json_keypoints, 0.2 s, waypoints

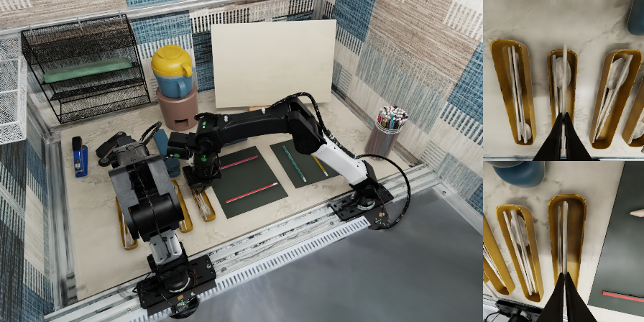R 231 155 39, 5 17 -98, 0 -99 -17, 4. L 234 309 49, 12 -1 -99, -2 -100 1, 4. Camera -382 294 851, 61 -28 -74, -42 -91 0
{"right": {"points": [224.1, 134.3, 157.6, 230.6, 166.5, 41.5, 230.7, 142.5, 37.4]}, "left": {"points": [218.6, 310.5, 168.5, 233.3, 297.1, 49.5, 233.8, 321.3, 49.3]}}

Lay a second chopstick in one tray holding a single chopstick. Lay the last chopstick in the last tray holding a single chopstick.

{"right": {"points": [224.2, 134.3, 157.6, 231.0, 164.4, 41.2, 231.0, 144.6, 37.8]}, "left": {"points": [218.6, 310.9, 166.5, 232.2, 300.1, 47.4, 232.7, 320.1, 47.3]}}
